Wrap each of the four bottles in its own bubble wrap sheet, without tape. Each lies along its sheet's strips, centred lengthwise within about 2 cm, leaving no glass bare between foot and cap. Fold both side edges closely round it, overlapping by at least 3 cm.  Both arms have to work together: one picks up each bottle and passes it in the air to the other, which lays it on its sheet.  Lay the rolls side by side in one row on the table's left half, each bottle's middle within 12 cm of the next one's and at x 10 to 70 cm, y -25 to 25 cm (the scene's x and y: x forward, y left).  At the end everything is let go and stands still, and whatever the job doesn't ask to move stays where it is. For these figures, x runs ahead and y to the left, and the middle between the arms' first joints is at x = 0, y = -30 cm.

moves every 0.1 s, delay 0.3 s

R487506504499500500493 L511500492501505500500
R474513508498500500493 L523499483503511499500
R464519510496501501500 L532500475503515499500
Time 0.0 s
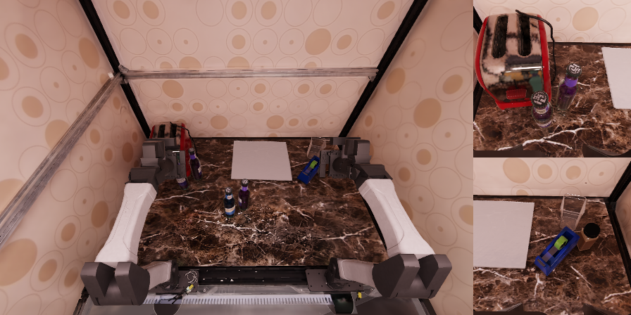C550 R595665366501568574600499500073 L442663364501565576600498500074

R476522507494503501500 L527509479500513499500
R478525508494505500493 L527516479498514500494
R475523510495506500493 L530521477497515500494
R466527511494505500500 L536519472498518500500
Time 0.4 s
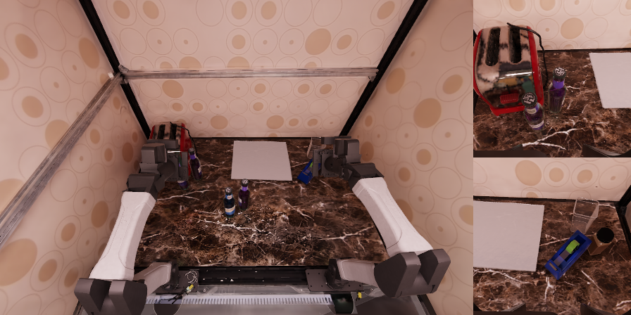C550 R586666368498567574600499503067 L447658360508559580600498492074

R477523508494505500500 L526515479498514500500
R477520509496506500493 L526515479498514500500
R474518512497505500493 L530518477498516501500
R465522513496504500500 L536518472498519500500
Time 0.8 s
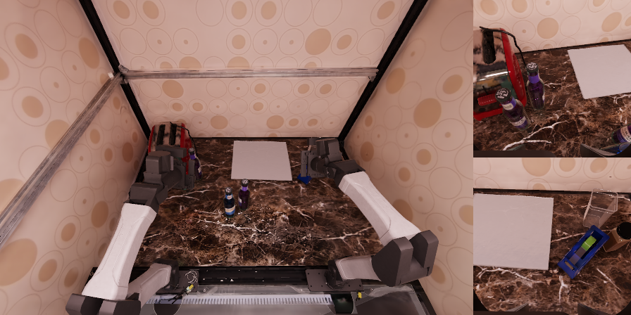C550 R577672370498571570600500503059 L456658353519557580597498478068

R466527512495504499500 L537516470499519500494
R467529512496505499500 L538515470500519501494
R470527512496505499500 L536517471499518501500
R473527511497505500500 L534517472499518502500
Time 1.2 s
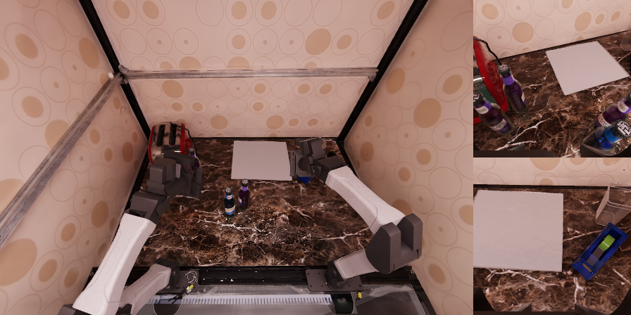C550 R567677373499573568600500502052 L466657346533553578593498462066

R474527511497504500500 L533518472499517502500
R475528510497504499500 L532518473500516502500
R473530510497504499500 L519518483499510503500
R473530510497503499500 L507519493497504504500
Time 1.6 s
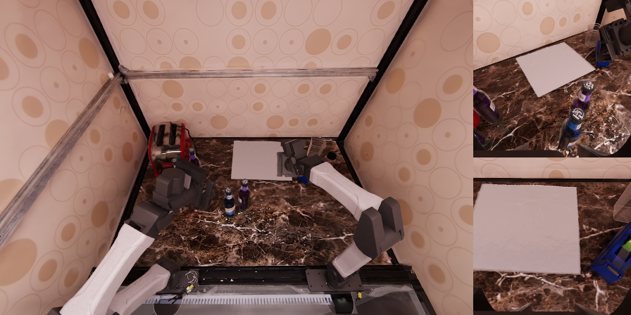C550 R556684377500575566600500500052 L478656337550549571582499443062

R476529509497503499500 L500520499496500504500
R485522506498503499500 L500520499496500504500
R488519504498503499500 L500520499496500504500
R489518505498503499500 L500520499496500504500
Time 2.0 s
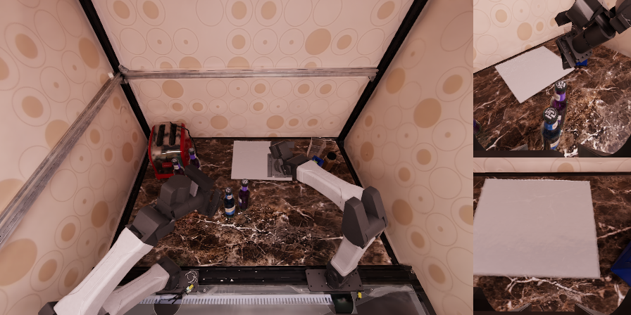C550 R547691380500576565600500499052 L485656332559547566575500434062

R487519505498502499500 L500516499497500503500
R488520503498502498500 L500510500498500502500
R490519502498501498500 L500506500
R491517502498501498500 L501503500
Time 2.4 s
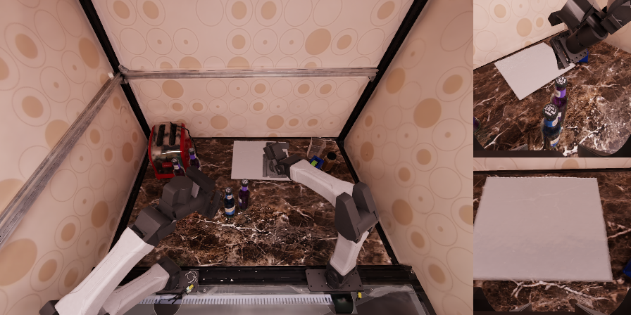C550 R543694382501577564600501498052 L485659331558549566575500434062

R492517502498502498500
R492517502498502498500
R492518501498502498500
R495516500498501498500
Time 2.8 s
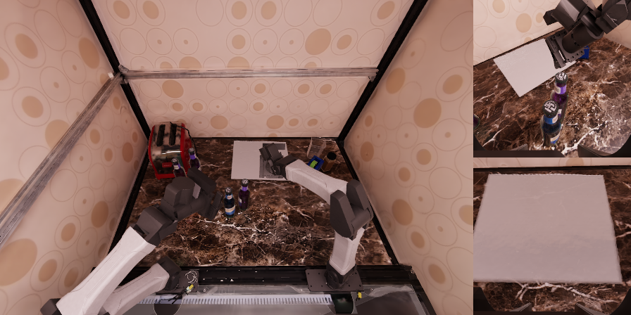C550 R540696383501577564600501498052 L485661331557550565575500434062

R497514500
R498512500
R498513500
R498513500
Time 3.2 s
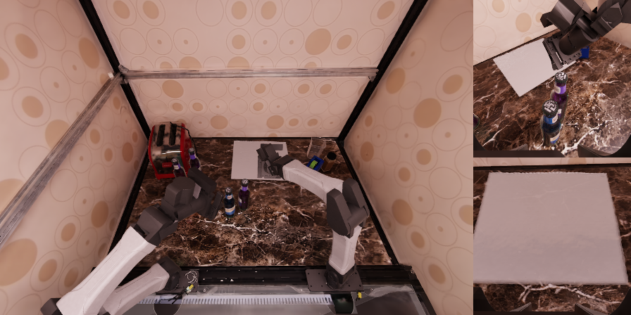C550 R539698383501577564600501497052 L485661331557551565575500434062

R498513500
R499511499
R499506499
hold
hold
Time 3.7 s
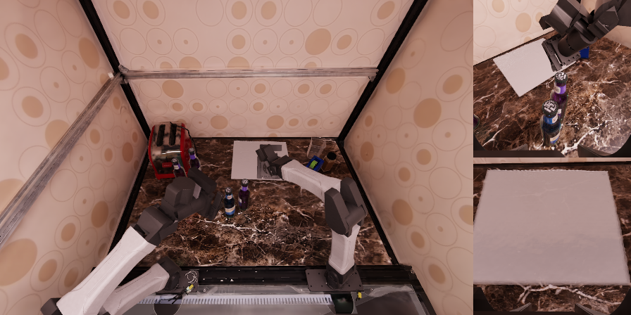C550 R538700384502578563600500497052 L485661331557551565575500434062

hold
hold
R492507509498500500500 L506510509
R484514518496500500500 L513520518
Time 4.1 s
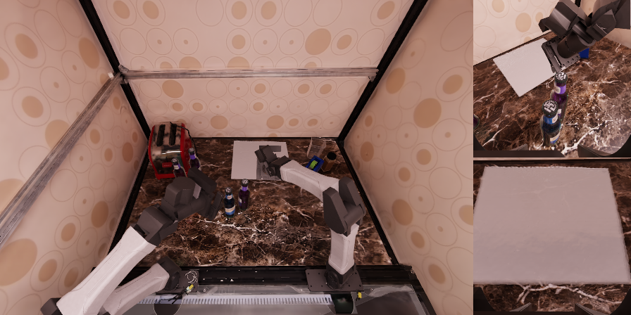C550 R538701384503578563600499496052 L485661331557551565575500434062

R487514514496500500500 L510521513
R486517512495500500500 L510524513497500502500
R484515514495499501500 L513520516
R484511514497499502500 L510516514
R488513507496499502500 L508519511498500502494
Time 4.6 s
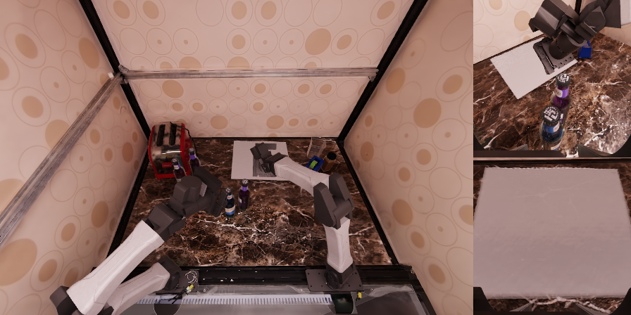C550 R534704389504579561600498495052 L489666336557550565575500434062

R491514503495499501500 L509513512500500500494
R492511502496499502500 L508510509
R494512499497498502500 L506511507
R496511497497498502500 L507508508
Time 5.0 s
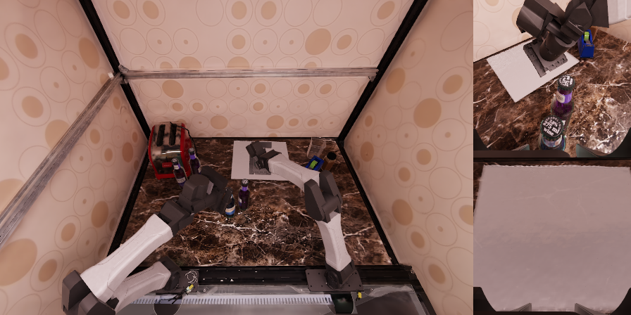C550 R531708394505580559600498495052 L493672341557550565575500434056

R497511497497498502500 L507507508
R498514496497498501500 L504505504499500501478
R499516495497498501500 L501502502499500501478
R500517494496498500500 L500500501500500500491
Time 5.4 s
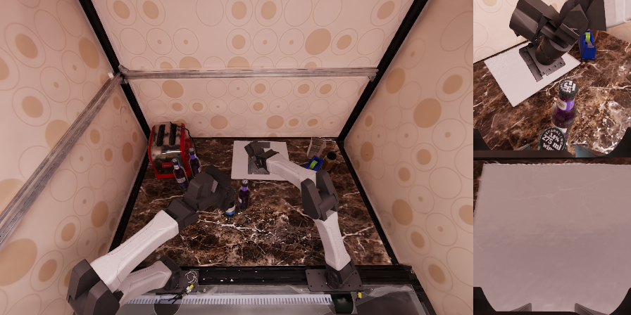C550 R529710396505581559600498495052 L495675344557550565575500434056

R502520492495498500500 L500499501500500500488
R502524491495498499500 L500499501500500500482
R502524491495498499500 L500499500500500500490
R504522489494499499500 L501499500500500500473
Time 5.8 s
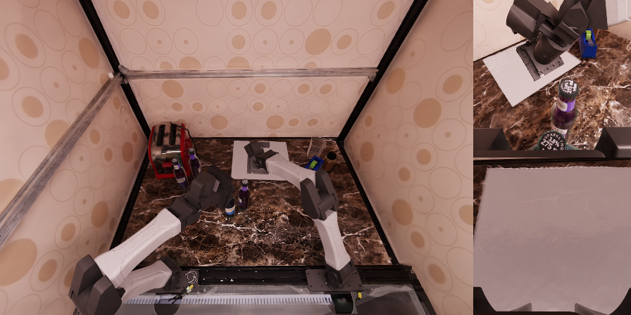C550 R528710397503580560600500495052 L496676345557551565575501434031

R504519489494498499500 L501499500500500500473
R503516490495498499500 L501499500500500500474
R503515490495498499500
R503516490495498499500
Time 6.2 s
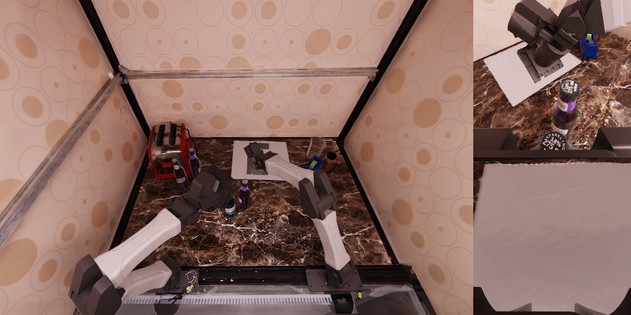C550 R528713397503580560600500495052 L496676345557551565575501434027

R503515490495499499500
R503512492496499500500
R502508495
R502507495
R502507495
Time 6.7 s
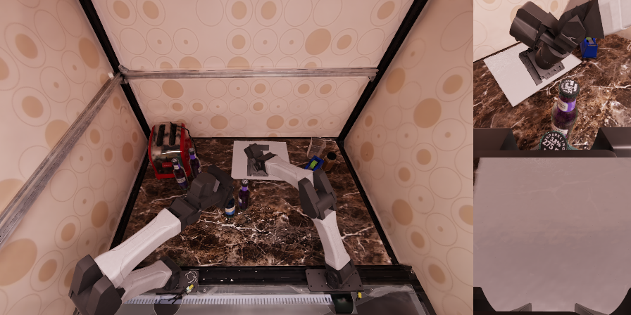C550 R529715396504581559600499495052 L496676345557551565575501434027

R502507495
R502506495
R502506495
R502506495
R502506495
R502506495
R502506495
R502506495
R502506495 L499488502
R502506495 L497478504500499499490
R503506495 L490476515501495499490
R502506495 L483475527503491497490
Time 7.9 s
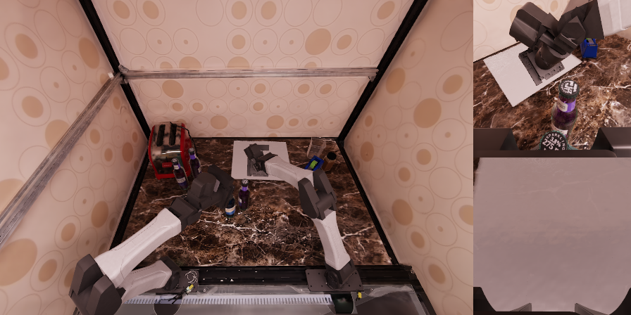C550 R529715396503581559600499495052 L496676345556551565575501434027

R502506495 L477475538505488496490
R502506495 L472476543507486496490
R502506495 L480476533507490496490
R502506495 L481476533507490497490
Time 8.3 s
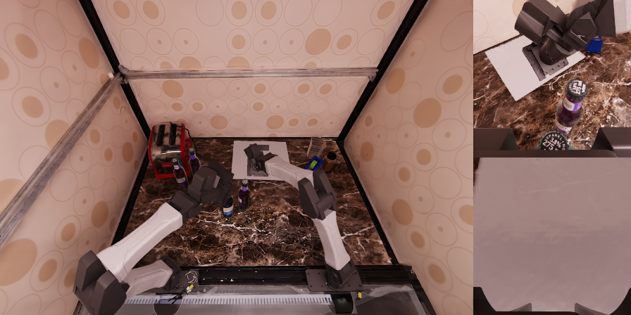C550 R529715396503581559600499495052 L493676348552557564578499437027

R502506495 L478476537507489497490
R502506495 L481476533508491497490
R502506495 L478476535508490497490
R502506495 L476476537508489498490
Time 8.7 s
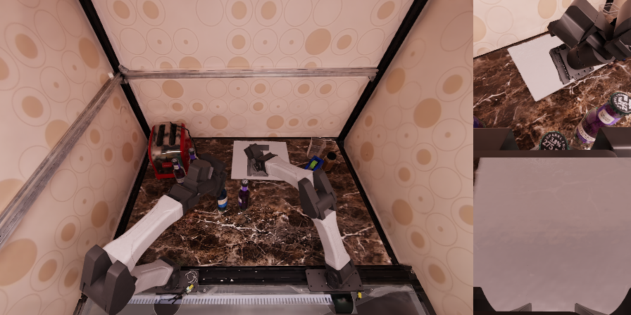C550 R529715396503581559600499495052 L486676357544557569585499447027

R502506495 L479477533508490498490
R502506495 L476477535508489498490
R502506495 L474477537508488499490
R502506495 L477477533508489499490
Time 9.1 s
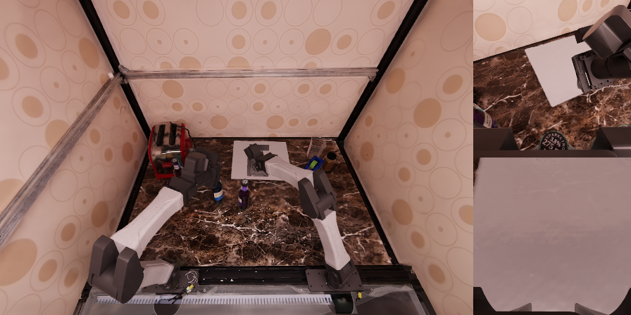C550 R529715396503581559600499495052 L480676366538557573589499455027

R502506495 L476477532508489499490
R502506495 L477478529507489499490
R502506495 L477478530507489499490
R502506495 L480478524508491499490
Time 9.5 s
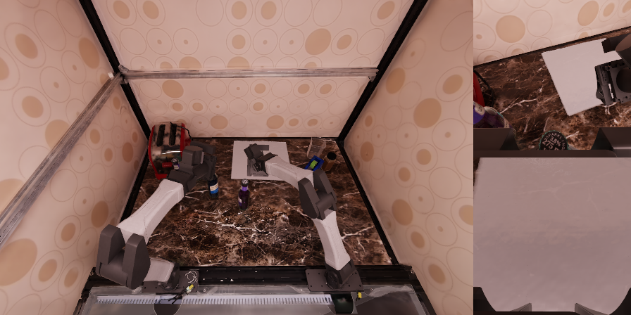C550 R529715396503581559600499495052 L475676375531557576593499463027

R502506495 L483483520508493499490
R502506495 L486487517507494499490
R502506495 L488488514507494499490
R502506495 L489491511506495499490
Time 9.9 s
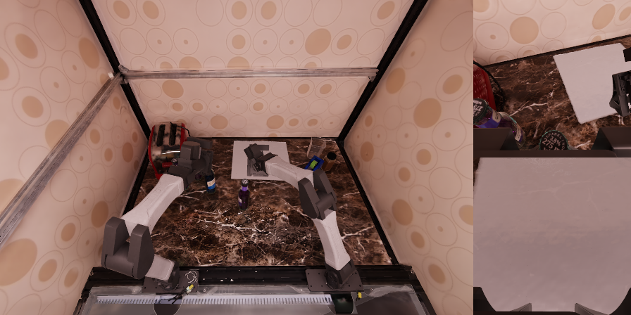C550 R529715396503581559600499495052 L471676380525557579595500470027

R502506495 L489494508505496499490
R502506495 L489495506504496499490
R502506495 L490497504504496500490
R502506495 L491499503504497500490
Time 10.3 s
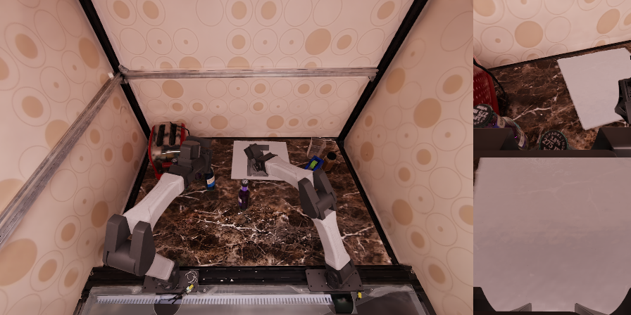C550 R529715396503581559600499495052 L470676383524554580596500472027

R502506495 L491501503503497500490
R502506495 L491503502502497500490
R502506495 L491503501502497500490
R502506495 L491503501502497500490
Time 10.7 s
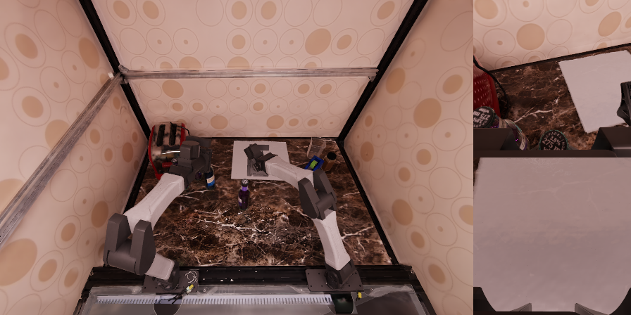C550 R529715396503581559600499495052 L470676384523553582596500472027

R502506495 L491503500501497500514
R502506495 L491503500501497500500
R502506495 L491503500
R502506495 L491504498500497500486
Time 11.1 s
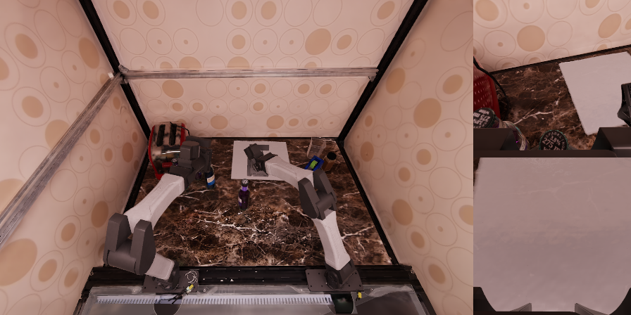C550 R529715396503581559600499495052 L470676385523552582596500472027

R502506495 L491505497499498500488
R502506495 L493503497
R502506495 L494503497
R502506495 L495503497
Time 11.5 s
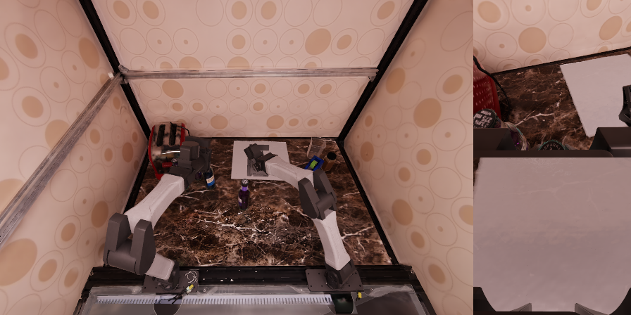C550 R529715396503581559600499495052 L469676385523551583596500473029

R502506495 L497502498
R502506495 L498502499500500501527
R502506495 L499502499500500501527
R502506495 L500499500500500501514
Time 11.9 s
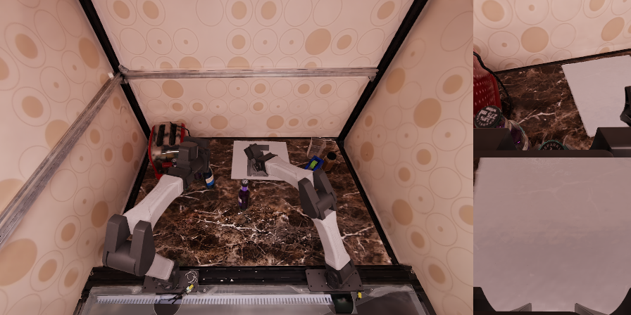C550 R529715396503581559600499495052 L468676385522550583597499474029

R502506495 L503495502
R502506495 L503494502
R502506495 L504493502
R502506495 L504493502
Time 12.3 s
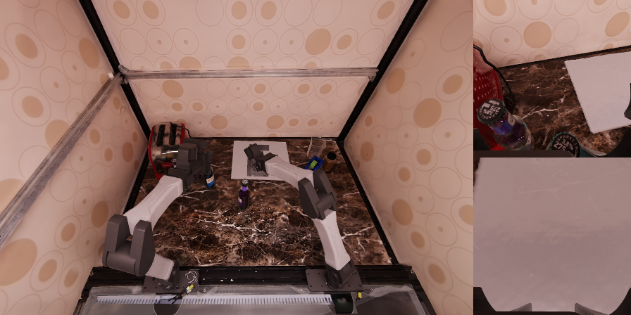C550 R529715396503581559600499495052 L467678384520552583597500476056

R502506495 L503493502
R502506495 L502493503
R502506495 L502493503
R502506495 L502494503
R502506495 L501496502
R502506495
R502506495
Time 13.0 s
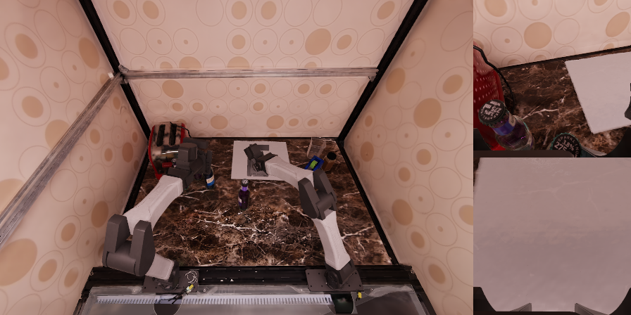C550 R529715396503581559600499495052 L467677384520552583597500476056

R502506495
R502506495
R502506495
R502506495
R502506495
R502506495
R502506495 L498486492
R502506495 L496473485
R502506495 L496459480
R502506495 L497448479506501499500
R502506495 L508457475506505498500
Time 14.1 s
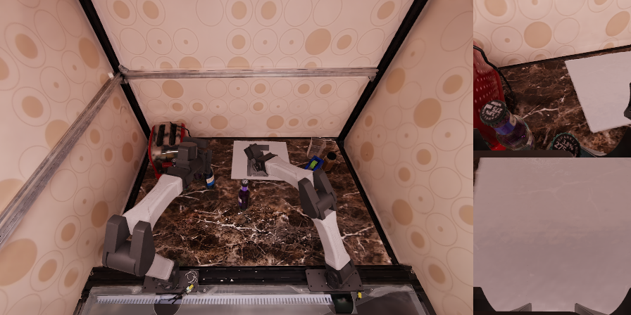C550 R529715396503581559600499495052 L466677383520554582597500476056

R502506495 L520472471504509499500
R502506495 L521489477501509500500
R502506495 L526497476500511500500
R502506495 L529500473500513500500
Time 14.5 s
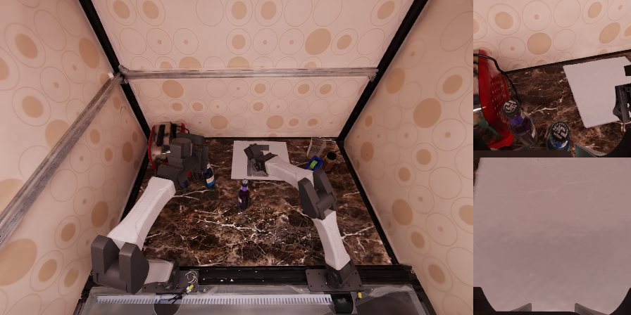C550 R529715396503581559600499495052 L466663376521552583597501475056

R502506495 L530501471500513500500
R502506495 L531505467499514500500
R502506495 L531513465497515501500
R502506495 L528518467496514501500
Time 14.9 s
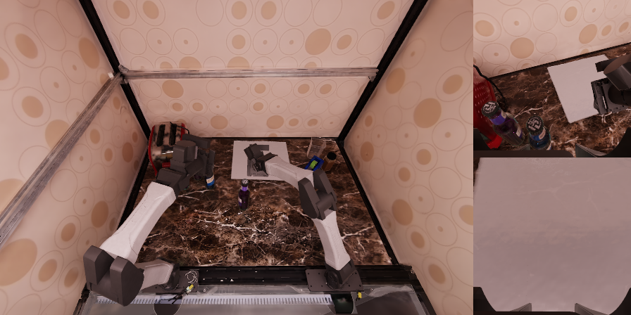C550 R529715396503581559600499495052 L474659369531549581593501464056

R502506495 L529518467496514501500
R502506495 L528517467496513502500
R502506495 L527516467496513502500
R502506495 L516515476497509502500
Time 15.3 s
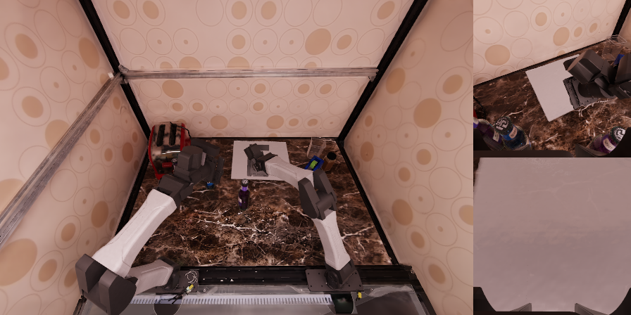C550 R529715396503581559600499495052 L484657361542548577587501451056

R502506495 L512516480497507502500
R502506495 L511516481497507502500
R502506495 L512517480497507502500
R502506495 L510516482497506502500
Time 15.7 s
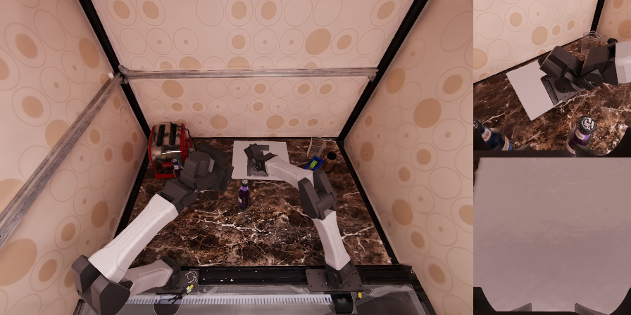C550 R529715396503581559600499495052 L492657353551548571581501442056

R502506495 L508516484497505502500
R502506495 L507516485497505502500
R502506495 L506516486497504502500
R502506495 L506516486497504502500
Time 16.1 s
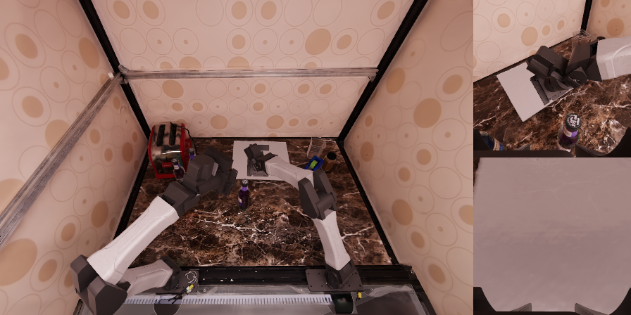C550 R529715396503581559600499495052 L497657350555548568577501437056

R502506495 L505516486497504502500
R502506495 L503516488497503502500
R502506495 L501516490497502502500
R502506495 L500516492497502502500
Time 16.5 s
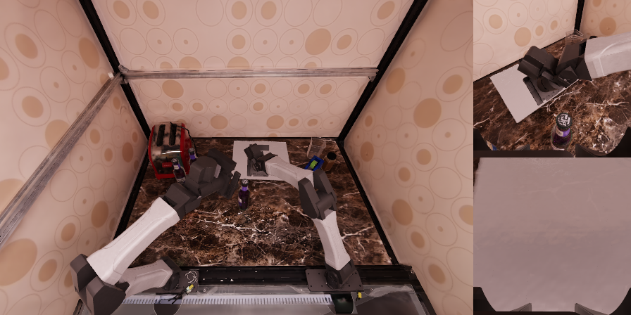C550 R529715396503581559600499495052 L499657347558548566575501434056

R502506495 L499516492497501502500
R502506495 L499516492497501502500
R502506495 L499516492497501502500
R502506495 L499512495497501502500
R502506495 L500506497
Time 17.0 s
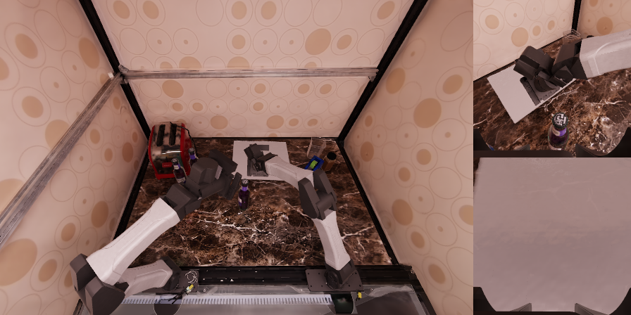C550 R529715396503581559600499495052 L500658346559548565574501433056

R502506495 L500502499
R502506495 L500502499
R502506495 L500502499
R502506495
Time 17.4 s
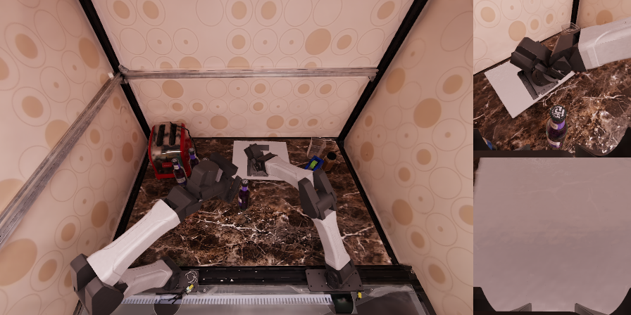C550 R529715396503581559600499495052 L500661345558551564574501432056

R502506495
R502506495
R502506495
R502506495 L509511506
R502506495 L517522512
R502506495 L515522511
R502506495 L513527511498499502500
R502506495 L514522512
R502506495 L515521513
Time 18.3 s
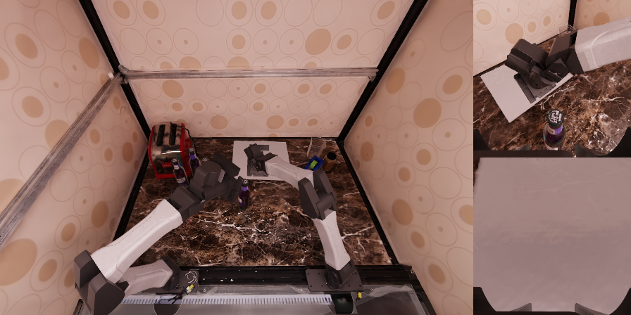C550 R529715396503581559600499495052 L503663346560549563572501431056

R502506495 L509518509498497501500
R502506495 L507515510499497501500
R502506495 L507510512500497500500
R502506495 L508511512
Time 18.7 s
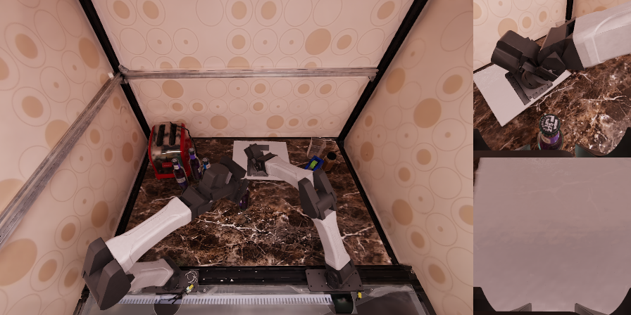C550 R529715396503581559600499495052 L507670348561550562571500430056

R502506495 L506512510499497501500
R502507495 L506510509499497501500
R502508495 L505509510
R502508495 L506508511
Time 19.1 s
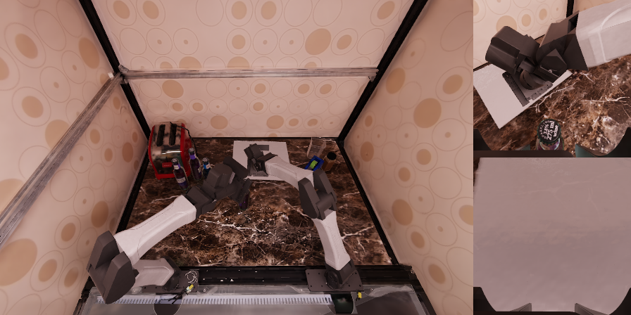C550 R529715396503581559600499495052 L509672351560550562571500430056

R502509495497499499500 L507506511
R502509495497499499500 L506504510
R502509495497499499500 L504501509501498500478
R502509495497499499500 L504498508501498499478
